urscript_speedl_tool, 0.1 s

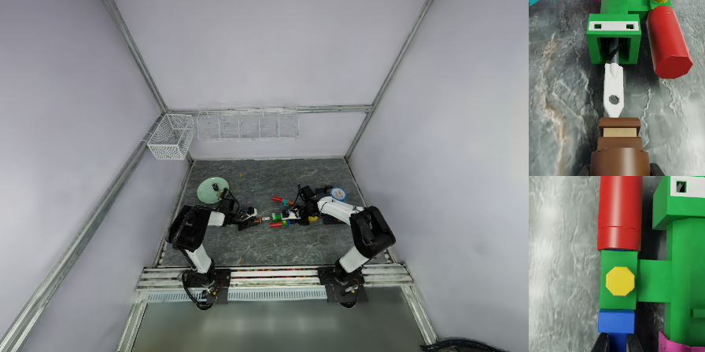R 138 847 358, -50 86 -6, -14 -2 99, 12. L -63 869 370, 85 51 9, 13 -4 -99, 31. Camera 889, -1 78 62, 100 1 0

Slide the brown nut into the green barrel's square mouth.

speedl(in_tool([0.000, 0.000, 0.000, 0.00, 0.00, 0.00]), a=5) # right
rq_move(255) # right
speedl(in_tool([0.013, -0.005, 0.015, 0.00, 0.00, 0.00]), a=5) # left
rq_move(255) # left
